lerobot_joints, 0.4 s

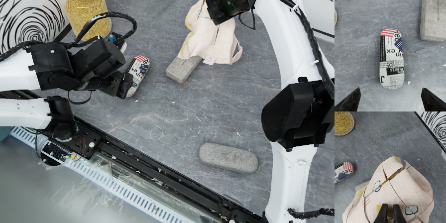R joints 35 132 138 -62 -14 -20, 434 66 213, 31 51 -80, 87 -50 1, 9. L joints -40 43 28 -47 -23 -35, 188 235 104, 58 2 -81, 3 -100 0, 87. Camera -91 -71 713, 38 19 -91, 47 -88 1
{"right_j1.pos": 35.3, "right_j2.pos": 132.4, "right_j3.pos": 138.3, "right_j4.pos": -61.9, "right_j5.pos": -14.0, "right_j6.pos": -19.7, "right_grip.pos": 10, "left_j1.pos": -39.6, "left_j2.pos": 43.2, "left_j3.pos": 28.4, "left_j4.pos": -47.1, "left_j5.pos": -22.8, "left_j6.pos": -35.4, "left_grip.pos": 94}

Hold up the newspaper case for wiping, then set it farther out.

{"right_j1.pos": 35.3, "right_j2.pos": 132.4, "right_j3.pos": 138.3, "right_j4.pos": -61.9, "right_j5.pos": -14.0, "right_j6.pos": -19.7, "right_grip.pos": 0, "left_j1.pos": -39.6, "left_j2.pos": 43.2, "left_j3.pos": 28.4, "left_j4.pos": -46.9, "left_j5.pos": -22.8, "left_j6.pos": -35.4, "left_grip.pos": 94}
